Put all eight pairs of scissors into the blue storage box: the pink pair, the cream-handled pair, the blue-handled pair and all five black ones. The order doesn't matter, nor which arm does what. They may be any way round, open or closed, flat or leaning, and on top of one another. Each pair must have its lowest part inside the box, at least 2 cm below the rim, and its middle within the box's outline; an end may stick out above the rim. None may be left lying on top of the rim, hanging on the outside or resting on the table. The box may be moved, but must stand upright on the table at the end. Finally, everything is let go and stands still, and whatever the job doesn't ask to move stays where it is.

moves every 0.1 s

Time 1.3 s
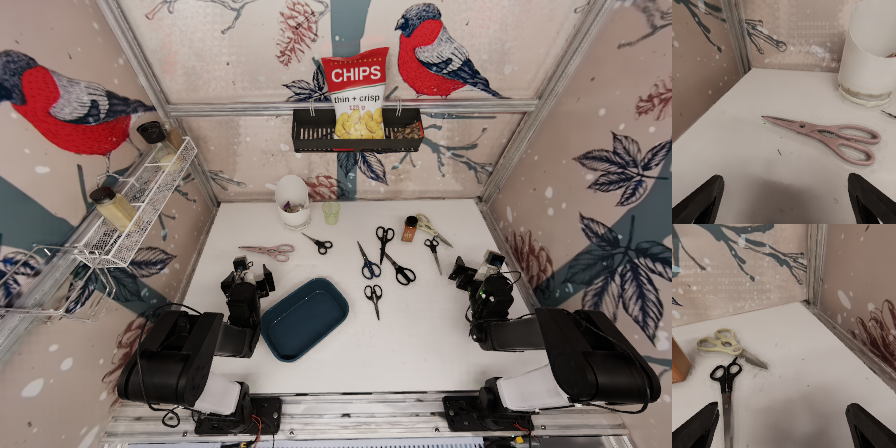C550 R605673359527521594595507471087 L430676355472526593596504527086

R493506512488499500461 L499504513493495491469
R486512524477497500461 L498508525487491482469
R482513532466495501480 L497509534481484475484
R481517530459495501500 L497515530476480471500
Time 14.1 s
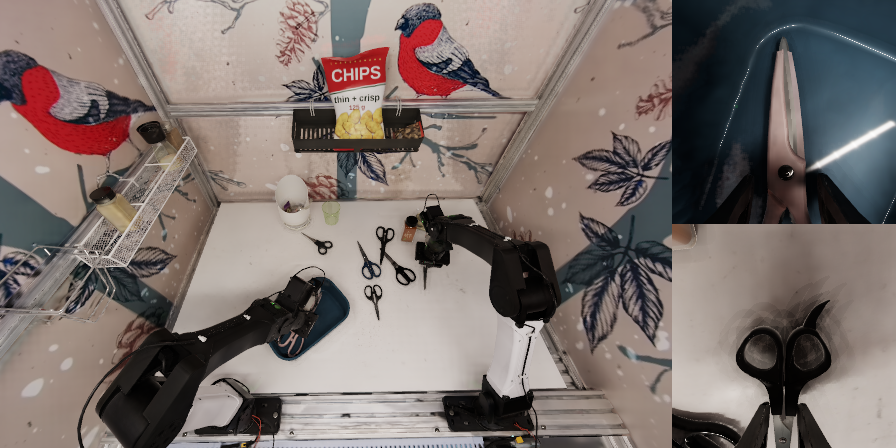C550 R574694368503599513598500479017 L475696323516593533587503450043

R500500500500500500490 L500500500500500500500
R510511502 L503499508504500498500
R507504498 L504499508504500498500
R502497499 L504499507504500498500
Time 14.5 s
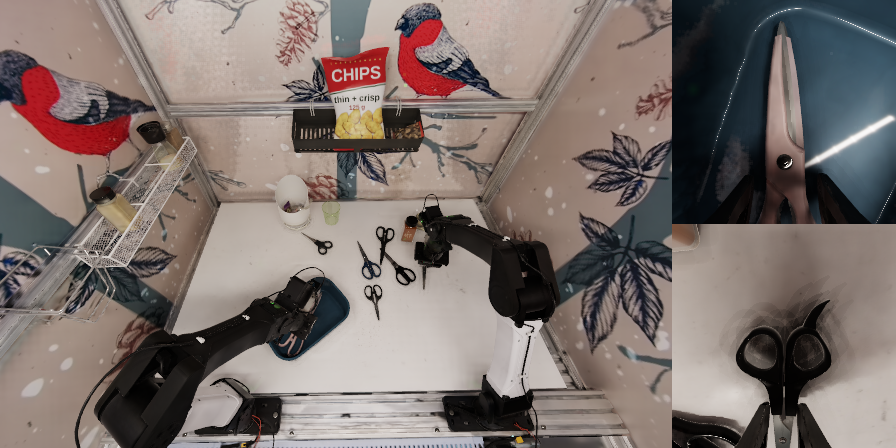C550 R575696369503599512598500478017 L474697322515594531587503450043

R501497499 L504499507504500498500
R502497499 L504499507504500498500
R497479497501501500490 L503481507504499498500
R492460495502502501490 L502464507503499498500
R471446488504504503490 L497439512503493498500
R452435482507507505490 L498416526506488496500
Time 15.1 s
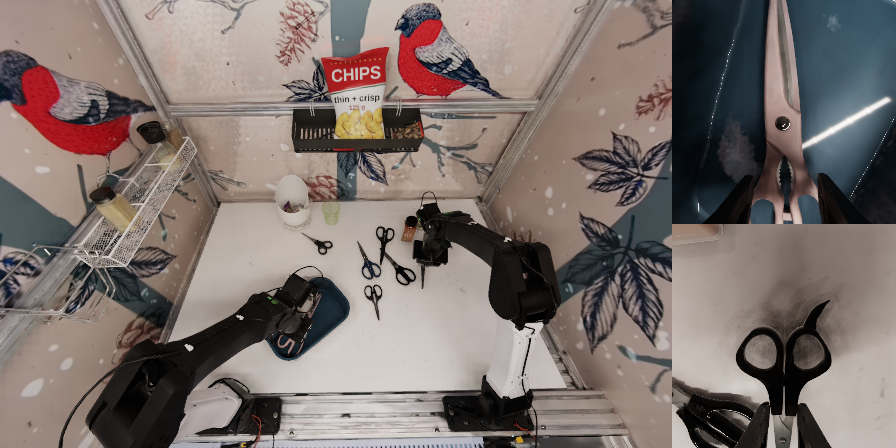C550 R573692367503599511597500477017 L472693316511597521586502450043

R435441474508510506490 L487410541508481494500
R429454469507512507490 L473418545506475495500
R431467467505516508490 L455445548503472497500
R433472469505518509490 L447465553502472498500
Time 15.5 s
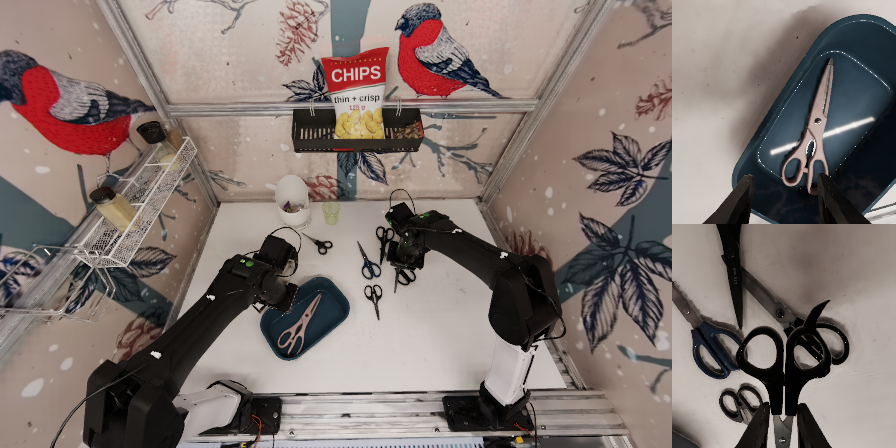C550 R548679357497599516597507475017 L464669326508597522595499469043

R434470471505520510490 L442482559503473499500
R433466474507521511490 L442485565506476499500
R431464475507521512490 L447486567510481500500
R432467474506522512490 L450488568513484501500
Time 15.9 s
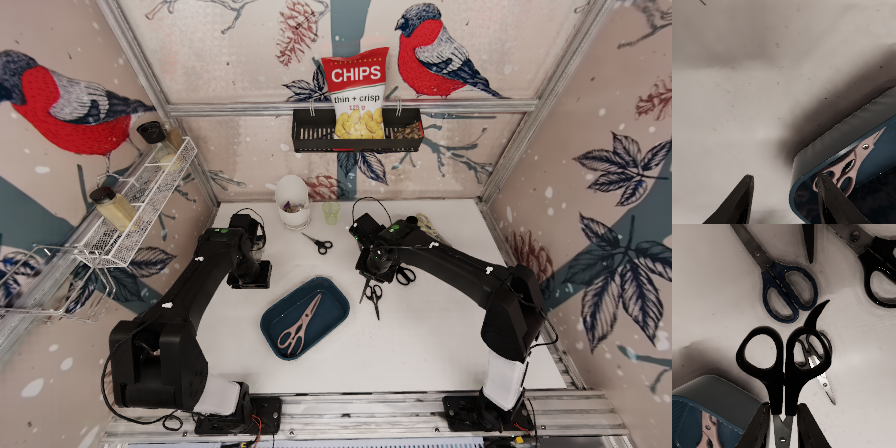C550 R524673346491598520592516464017 L444669336503599511600497499043

R432472474504522512490 L462495559514490502500
R433480474502521511490 L471501552515493503500
R434486474500520509490 L482497545517497504500
R434486474499520509490 L488490543519498504500
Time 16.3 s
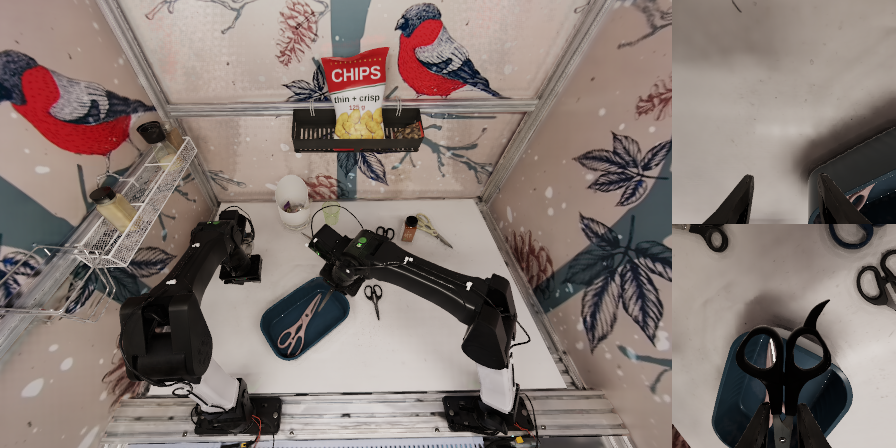C550 R495664335480595525582530452017 L436673342503600507600496508043

R436495475499519508490 L490486541519499504500
R440505475498518507490 L490486539518498504500
R457534480497517503490 L490486538518498504500
R470557487496517499490 L490486538518498504500
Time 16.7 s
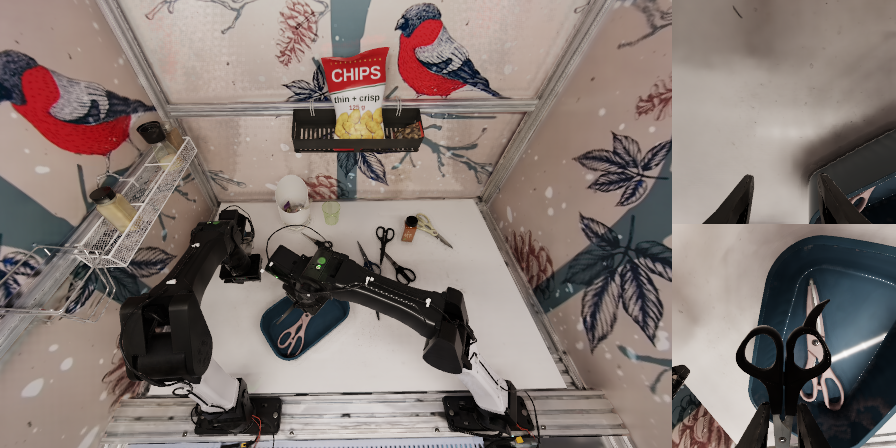C550 R474668325477594525573534441017 L435673343503600508600496508043

R486565496497514497490 L491487537517498504500
R490564503499512497490 L492487533516499503500
R494550506500509497490 L494490528513499503500
R493537507501506498490 L495493520510499502500
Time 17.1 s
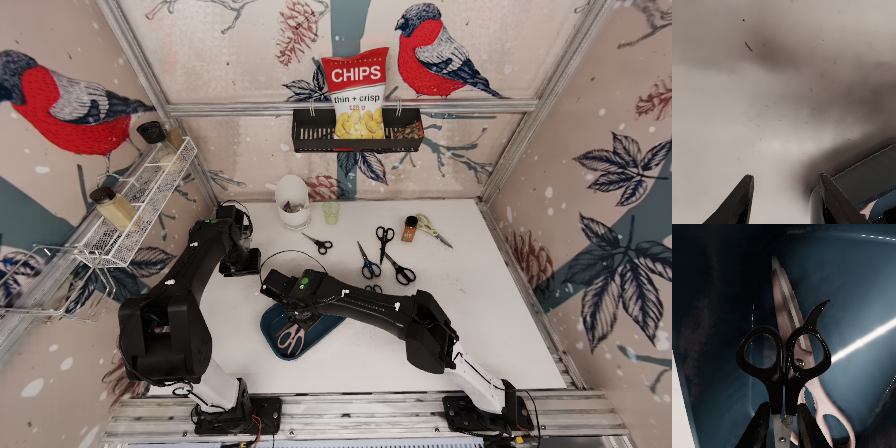C550 R473687323485596523569527433017 L434671349501599517600497508043

R495520505501504499490 L497494514507499502500
R497509504502503500490 L499496509505500501500
R498501504502502500490 L499497505503500500500
R498499504 L500498502
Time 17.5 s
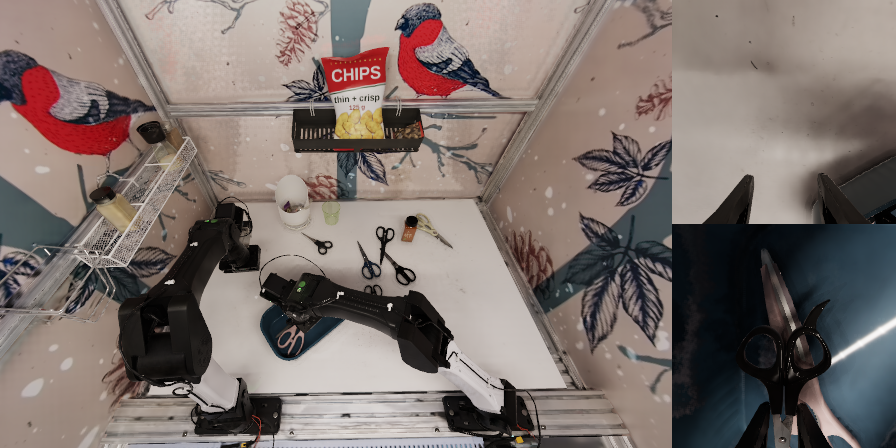C550 R472691324486596522569526432017 L433671352500598522600498508043

R499499504
R499499504 L501499499
R500500503 L501499499
R500502502 L501499499
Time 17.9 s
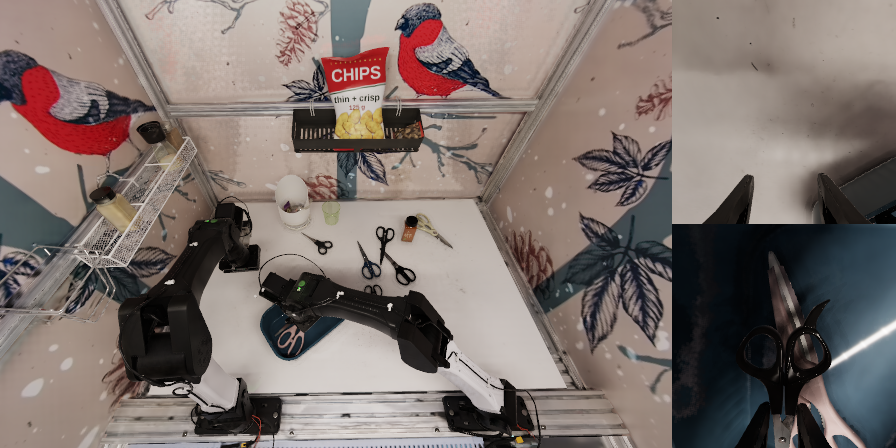C550 R472691324486596524568527432017 L433671352500598522600498508043

R501502501
hold
hold
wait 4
R500499499500500501519
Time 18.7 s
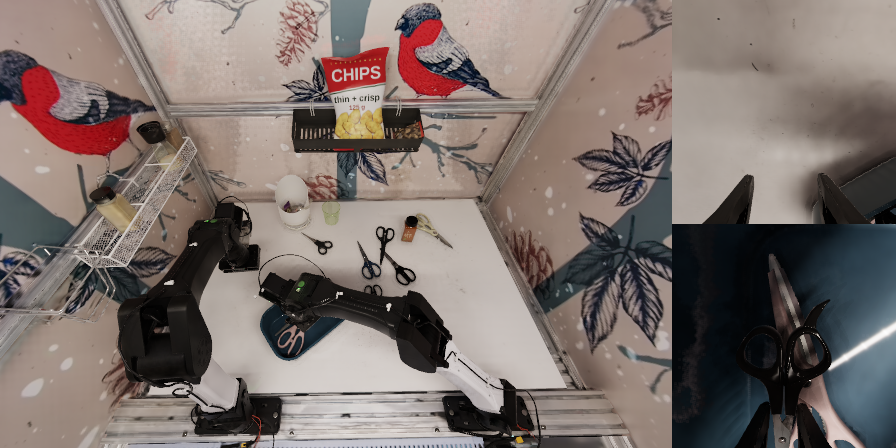C550 R471691325486596524568527431018 L433670352500597522600498508043

R500498499500500501519
R505479502500499500516
R509461504
R525442515502493500500
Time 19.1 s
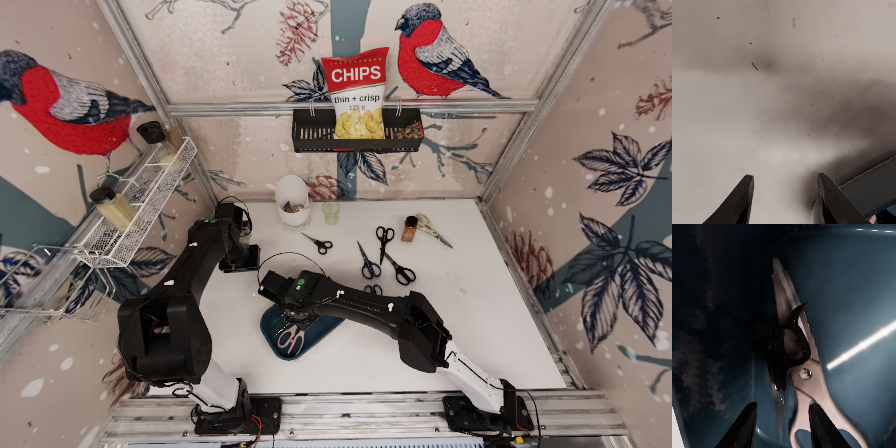C550 R472689325486596524568527431034 L433670352500597522600498508043

R542433525503488499500
R564439535504483497523
R575446542505479497523
R577462542505475496511
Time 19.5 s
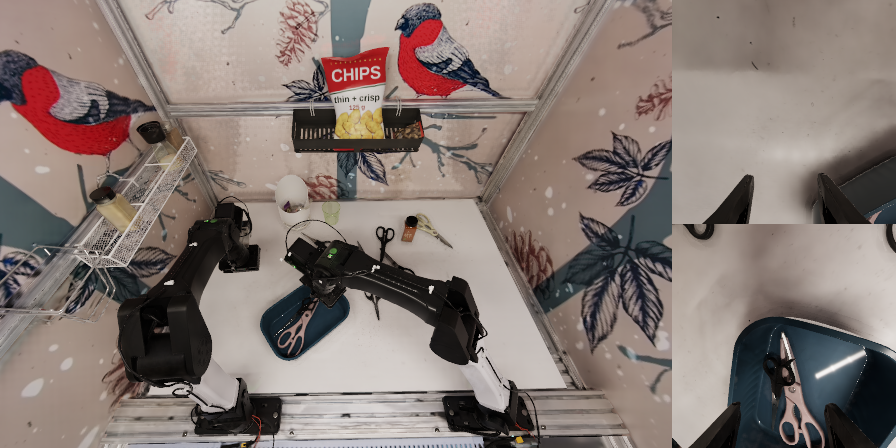C550 R491671337487596526576526441057 L433670352500598522600498508043

R572474539506471497500
R566484539507468497500
R564487539508465498500
R562488541510463499500
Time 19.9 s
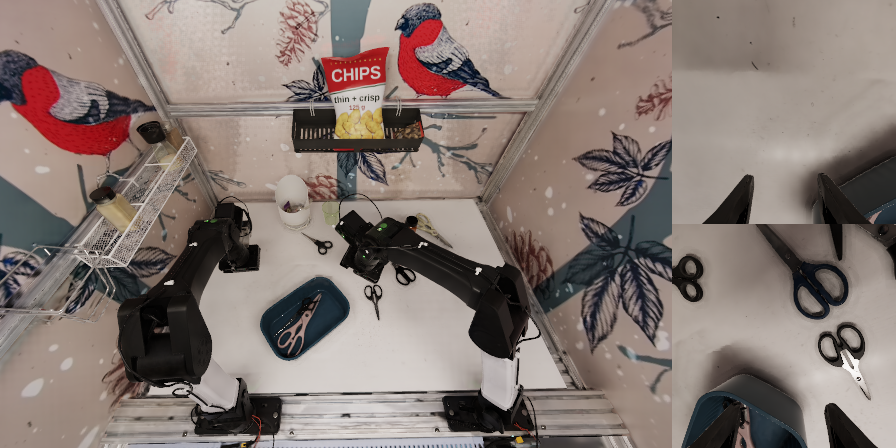C550 R518669350488596526590521461057 L433670352500598522600498508043

R561489542511462500500
R562491543512462499500
R560492544513461499500
R559494543513461499500
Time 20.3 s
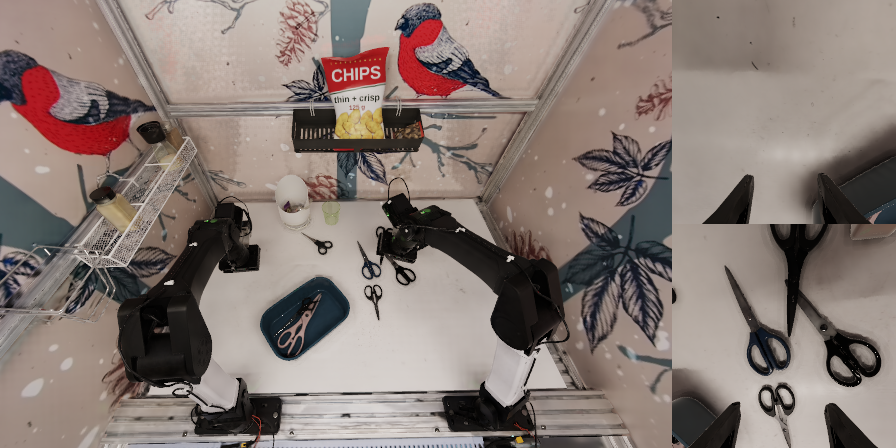C550 R539671362485595527597519485057 L433670352500598522600498508043

R559496543513461498500
R558498544514461498500
R557503546513461497500
R554509551513462497500
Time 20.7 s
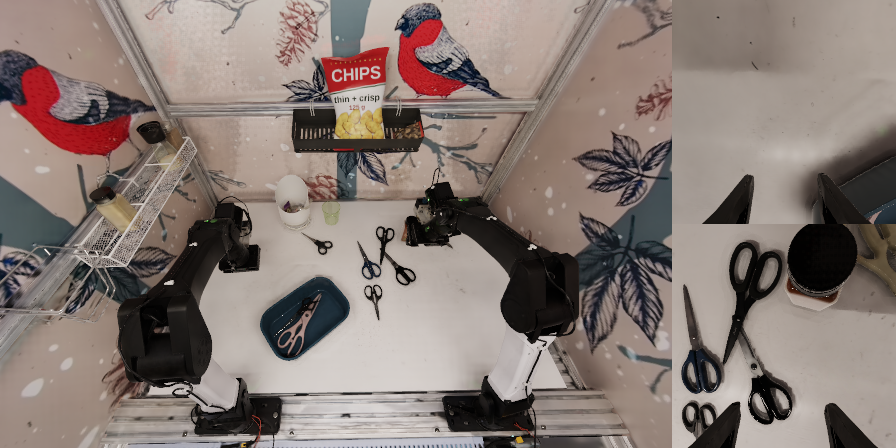C550 R566672378481594530597513518057 L433670352500598522600498508043

R553512554513464497500
R549516556513466497500
R547517558512468498500
R537522555510471498500
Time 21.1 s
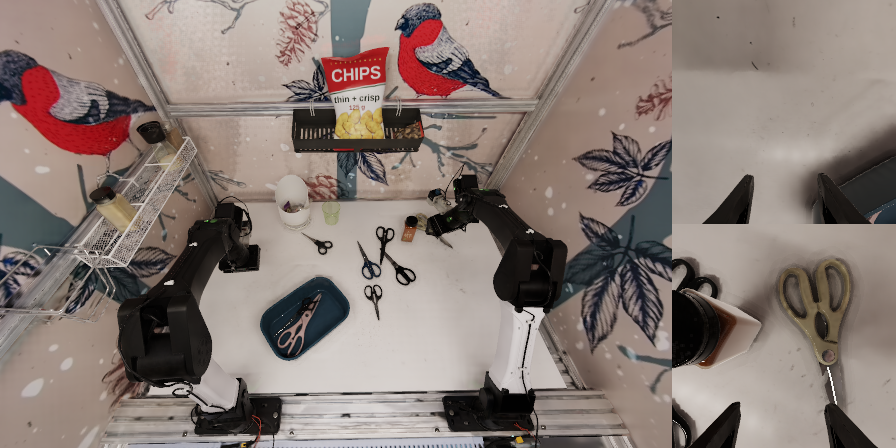C550 R587680397479592534590505543057 L433670352500598522600498508043

R528527549508474499500
R514531532505480501500
R503531519503484502500
R495519506501489504500
